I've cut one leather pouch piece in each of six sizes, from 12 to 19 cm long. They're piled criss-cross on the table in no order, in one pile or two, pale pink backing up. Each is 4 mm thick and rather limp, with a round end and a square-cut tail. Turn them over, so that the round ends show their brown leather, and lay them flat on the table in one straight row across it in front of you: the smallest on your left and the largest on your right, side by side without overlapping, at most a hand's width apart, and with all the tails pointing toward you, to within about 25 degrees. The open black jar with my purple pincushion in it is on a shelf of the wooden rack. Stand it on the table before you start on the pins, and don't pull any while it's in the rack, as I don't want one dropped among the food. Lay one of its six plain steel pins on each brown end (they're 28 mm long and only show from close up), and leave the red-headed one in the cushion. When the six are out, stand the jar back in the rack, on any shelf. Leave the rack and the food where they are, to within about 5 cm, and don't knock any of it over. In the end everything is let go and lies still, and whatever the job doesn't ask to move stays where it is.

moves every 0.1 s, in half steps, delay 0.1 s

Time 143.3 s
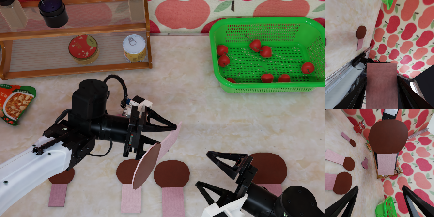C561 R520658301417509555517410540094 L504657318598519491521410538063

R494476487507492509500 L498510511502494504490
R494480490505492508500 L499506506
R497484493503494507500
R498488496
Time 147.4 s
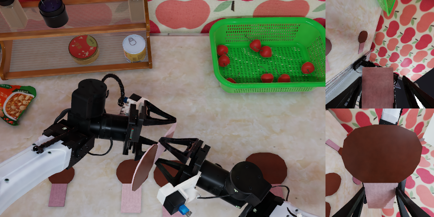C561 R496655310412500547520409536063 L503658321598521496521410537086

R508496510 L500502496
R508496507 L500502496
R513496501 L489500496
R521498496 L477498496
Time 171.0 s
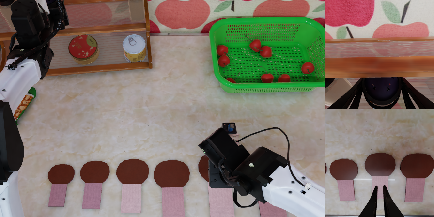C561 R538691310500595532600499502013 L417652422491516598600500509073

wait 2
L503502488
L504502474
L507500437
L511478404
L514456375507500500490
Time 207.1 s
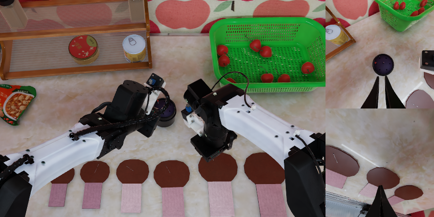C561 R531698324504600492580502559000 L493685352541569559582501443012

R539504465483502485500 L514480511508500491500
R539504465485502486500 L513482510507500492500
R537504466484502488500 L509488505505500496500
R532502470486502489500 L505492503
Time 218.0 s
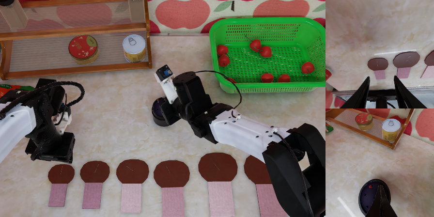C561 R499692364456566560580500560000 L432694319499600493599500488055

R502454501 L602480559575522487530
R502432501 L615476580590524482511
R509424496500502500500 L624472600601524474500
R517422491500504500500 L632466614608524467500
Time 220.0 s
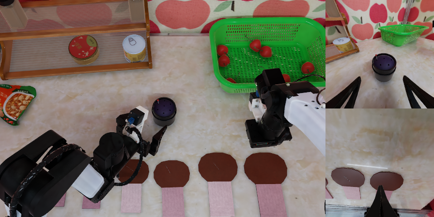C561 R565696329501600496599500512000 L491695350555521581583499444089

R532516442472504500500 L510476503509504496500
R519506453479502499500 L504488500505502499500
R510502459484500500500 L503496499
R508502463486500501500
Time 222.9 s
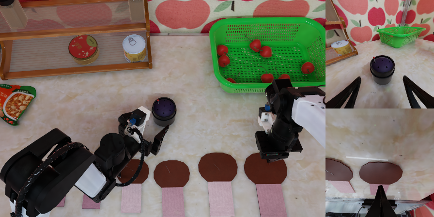C561 R571701320501598481600501509000 L492696351556519580582500443089

R500540507 L529504534506500494500
R500532507 L532488540506500494500
R500524504 L531490542
R499518502497500501514 L524502530
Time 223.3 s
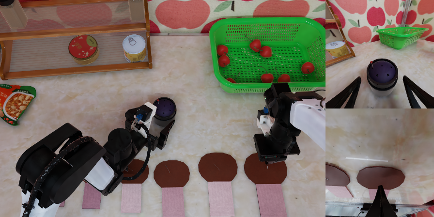C561 R571704320501598483600501509000 L496698355557516581582500442089

R500516500496500500512 L517514519
R500514500496500500509 L506522506495500504500
R501512498 L503520499
R501490498498500499500 L501516498
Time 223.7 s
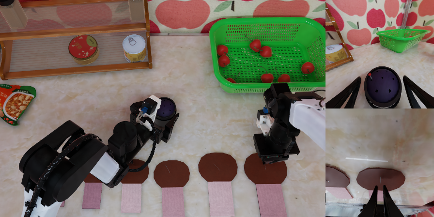C561 R571705320501598483600501509013 L500697360557514581582500442089

R501466498504500500500 L501510498
R501442491524500503540 L501508498
R501420487543500502540 L501508498
R500424481558500504540 L501508498497500501471
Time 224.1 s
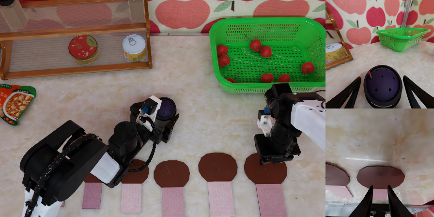C561 R571702319501599486600501509042 L500697360557515581582500442089

R500440488564500506540 L501504498498500499471
R500470500546500504533 L501502498500500500484
R500486512531500502513 L500502500500500500487
R498492527520500502500 L500502500500500500487
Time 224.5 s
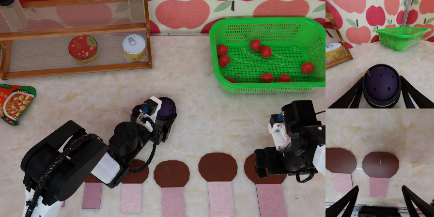C561 R571693313499599512600500509093 L500698360557516581582500442073

R497496521513500501500 L500500500500500500487
R499492518511500502500 L500488500
R498492515509500501500 L500476500
R498494511507500500500 L497456501
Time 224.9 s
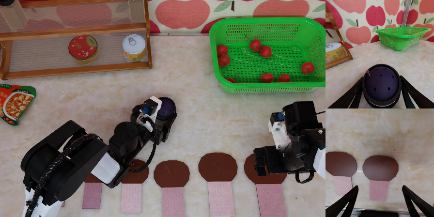C561 R571693315498599516600500509093 L500698360557516581582500442073

R499494506 L493436500500498500490
R499496502 L480428507501494498490
L464422513505490496490
L442420524508484495490
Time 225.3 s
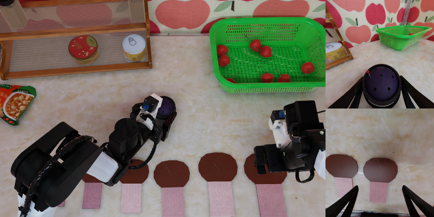C561 R571692316498598519600500509093 L499695360556520580582500442073

L422422530508480495490
L394414542509472493490
L381404548511468493490
L368394549511466493490
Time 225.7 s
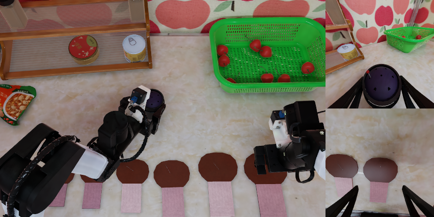C561 R571692316498598519600500509093 L491691363550522584586501448073

L360390552510464494490
L354390550510462494490
L351392551509460496490
L354396550509462496490
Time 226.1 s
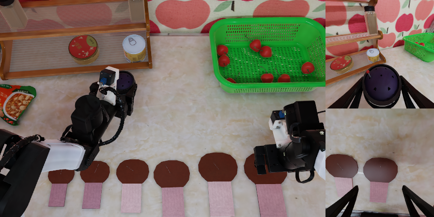C561 R571692316498598519600500509093 L467679372532520593595501468073

L354390553509462496490
L357382552512462496490
L359380549512462496490
L372386543514466497490
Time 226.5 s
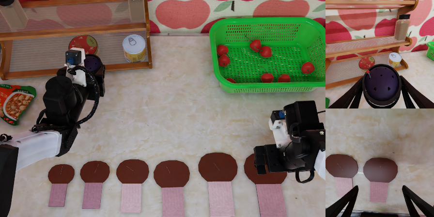C561 R571692316498598519600500509093 L445670381512522597599501487073

L385394536513470498490
L402404535513476498490
L417408537513478498490
L435418538513484498490
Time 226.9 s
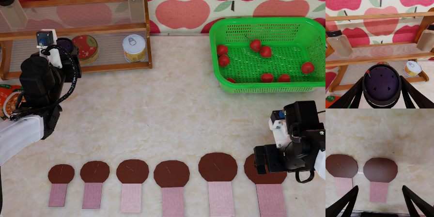C561 R571692316498598519600500509093 L428662388498521598600502502073

L450434538513486498490
L465458528508492498490
L474472517505494499490
L480470507508496498490
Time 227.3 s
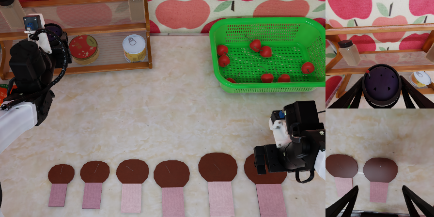C561 R571692316498598519600500509093 L422657393493520598600501507073

L483460506511496497490
L484452504513496498490
L484452504513496498490
L484452504514496499490
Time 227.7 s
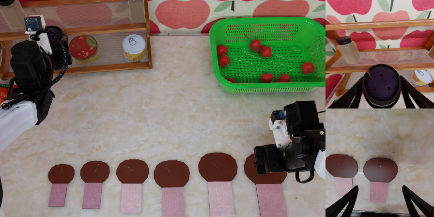C561 R571692316498598519600500509093 L422658394492522597600501508073

L485454505514496499490
L490462501512498500490
L496466500510498499490
L500470500510500499490
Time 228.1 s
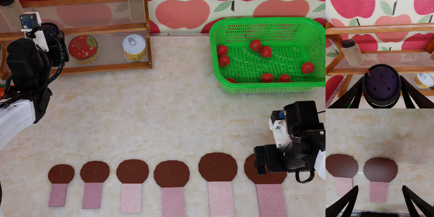C561 R571692316498598519600500509093 L420656394491520598600501509073

L501474498507500500490
L501478498
L501482498
L501486498
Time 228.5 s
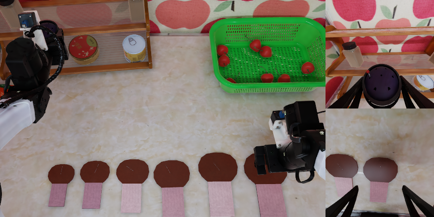C561 R571692316498598519600500509093 L420654394491517598600500509073

L501490498
hold
hold
L500506500
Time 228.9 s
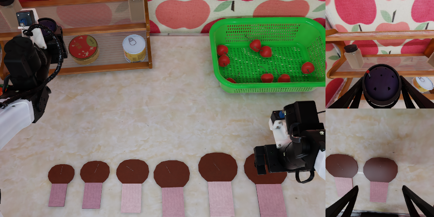C561 R571692316498598519600500509094 L420652394491516598600500509073

L500506500
L500506500
L500504500
L500506500
L500506500
L500504500
L500506500
L499506509
L500506516
L497510540
L494522561
L491540585491500499490
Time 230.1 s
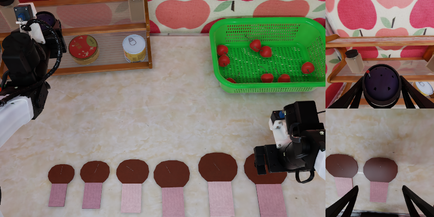C561 R571692316498598519600500509094 L420647397491511599600500509073

L489558593484500500490
L489562596482500499490
L490560594484502500490
L492560579484502500490
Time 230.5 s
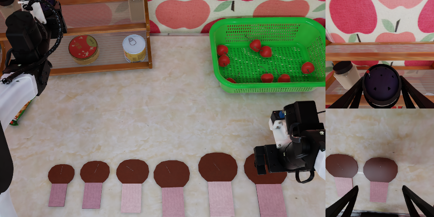C561 R571692316498598519600500509094 L418646412489509599599500511073

L494564564482502499490
L500566539481504500490
L502566524481504500490
L502570515484504500490
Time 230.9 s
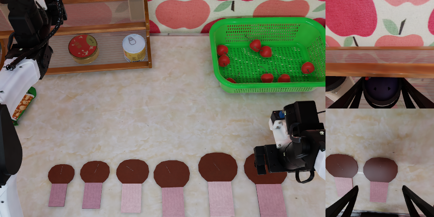C561 R571692316498598519600500509094 L417645421489509599599500511073

L503570514484504500490
L503574514484504500490
L502578513484504500490
L502588513484504500490
L503598511484504500490
L503606511484504500490
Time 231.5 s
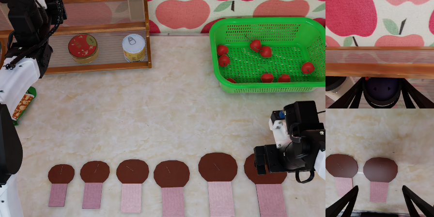C561 R571692316498598519600500509094 L417645421489510599599500511073

L503614511484504500490
L504616509482504499490
L504618509479504499490
L502618508477504500490
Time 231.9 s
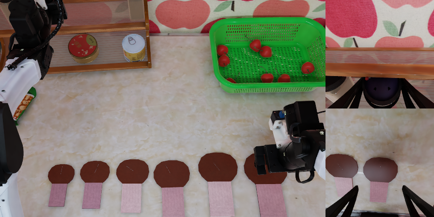C561 R571692316498598519600500509094 L417645422489507599599499511073

L503618507475504499490
L503618507475504499490
L503618507475504499490
L503618507475504499514
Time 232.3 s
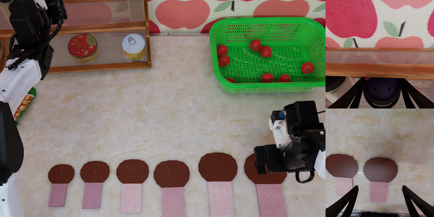C561 R571692316498598519600500509094 L417645422489506599599499511073

L504612505475504499513
L503568499484504500510
L502512497
L501480498
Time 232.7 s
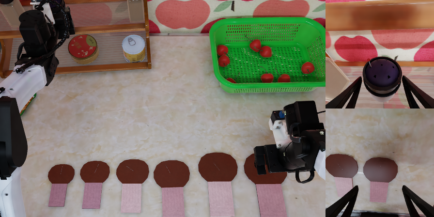C561 R571692316498598519600500509094 L417662423490518598600500510085

L500478500
L500478500
L500478500
L499470497
L501462494
L501460475
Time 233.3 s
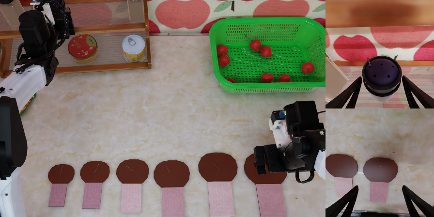C561 R571692316498598519600500509094 L417663423491519598600500509085

L503454455
L508458423
L511464404506498501500
L514454390509498501500
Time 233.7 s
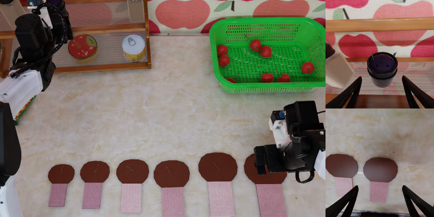C561 R571692316498598519600500509094 L417661414491521597600500509085

L515440388512498500500
L515414397513498501500
L519396406513498501500
L517406433512498500500
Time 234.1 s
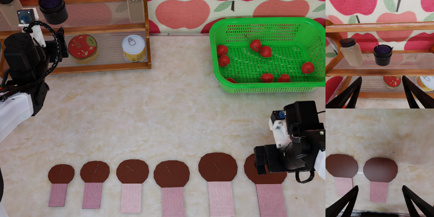C561 R571692316498598519600500509094 L418655396491521597600500509085

L514436450
L507484472
L506520485491498499500
L507530492491498499500
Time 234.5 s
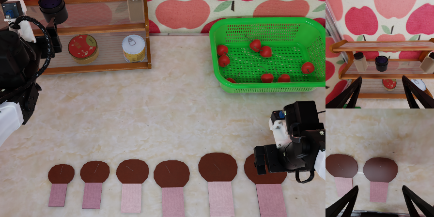C561 R571692316498598519600500509094 L419640389491513599600500509085

L506522494493498500500
L508516495
L508514495
L505512496
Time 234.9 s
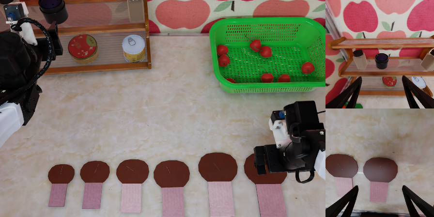C561 R571692316498598519600500509094 L419643389491516598600500509085

L502506497
hold
hold
hold
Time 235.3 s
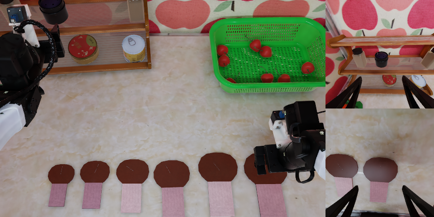C561 R571692316498598519600500509094 L420644388490517598600500510085

hold
hold
hold
hold
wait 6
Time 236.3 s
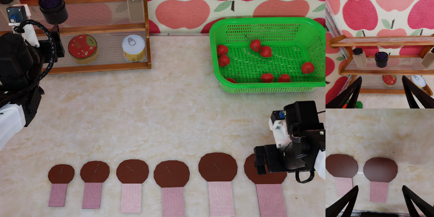C561 R571692316498598519600500509094 L420644388490517598600500510085

hold
hold
hold
hold
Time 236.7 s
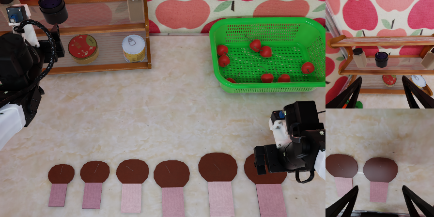C561 R571692316498598519600500509094 L420644388490517598600500510085

hold
hold
hold
hold
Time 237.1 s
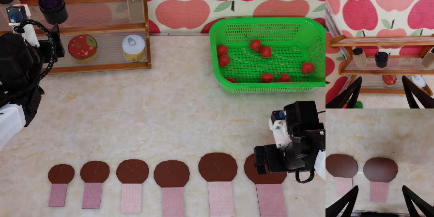C561 R571692316498598519600500509094 L420644388490517598600500510085

done
